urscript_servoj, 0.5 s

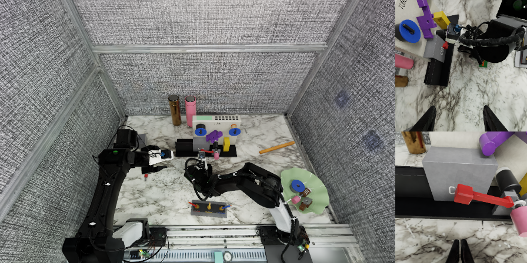R joints 61 124 65 15 53 36, 348 40 42, 91 -1 -41, 0 -100 3, 3. L joints 2 66 67 -65 38 82, 249 208 243, 36 -61 -71, -92 -13 -36, 55. Camera -118 64 887, 63 0 -78, -1 -100 -1
servoj([1.0586, 2.1618, 1.1368, 0.2540, 0.9230, 0.6276]) # right
rq_move(247) # right
servoj([0.0289, 1.1538, 1.1673, -1.1337, 0.6689, 1.4348]) # left
rq_move(105) # left

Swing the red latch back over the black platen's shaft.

servoj([1.0411, 2.1985, 1.1502, 0.3579, 0.9340, 0.5947]) # right
rq_move(249) # right
rq_move(102) # left
